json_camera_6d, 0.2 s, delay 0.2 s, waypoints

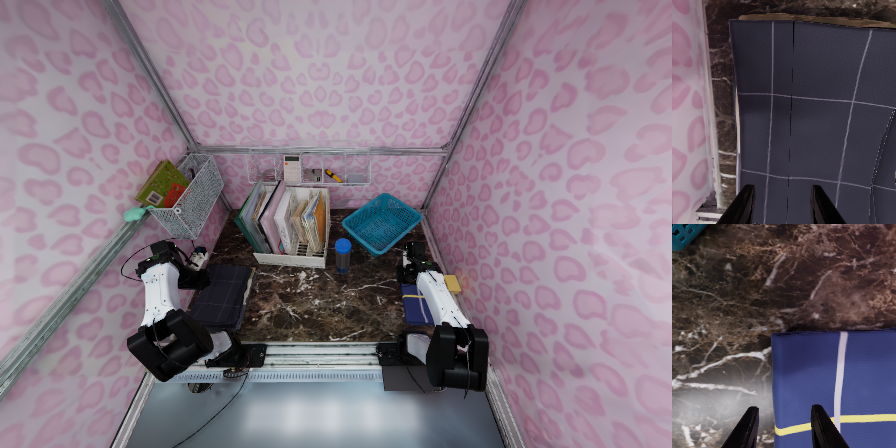R 288 214 847, 12 31 94, 99 0 -13, 35. L -500 222 774, -7 45 89, 100 4 6, 37. Camera 884, -1 -64 -76
{"right": {"position": [0.288, 0.214, 0.847], "rotation": [0.040, -0.951, 0.308, 0.991, -0.001, -0.131], "gripper": 0.035}, "left": {"position": [-0.500, 0.222, 0.774], "rotation": [0.010, -0.891, 0.454, 0.997, 0.041, 0.059], "gripper": 0.037}}

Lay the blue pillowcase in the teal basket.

{"right": {"position": [0.290, 0.219, 0.857], "rotation": [0.023, -0.946, 0.323, 0.993, -0.015, -0.116], "gripper": 0.035}, "left": {"position": [-0.499, 0.221, 0.774], "rotation": [0.018, -0.894, 0.449, 0.998, 0.046, 0.053], "gripper": 0.037}}
